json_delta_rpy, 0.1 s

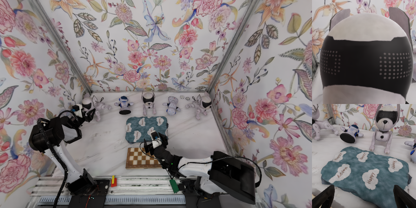R 243 -35 115, 87 41 -29, 43 -90 1, 96. L 469 432 113, 93 -37 0, -37 -93 2, 59. Camera -52 -59 796, 64 0 -77, 0 -100 0

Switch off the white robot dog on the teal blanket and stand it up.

{"right": {"grip": 1.00}, "left": {"position": {"x": -0.2, "y": -0.5, "z": -5.4}, "grip": 0.19}}
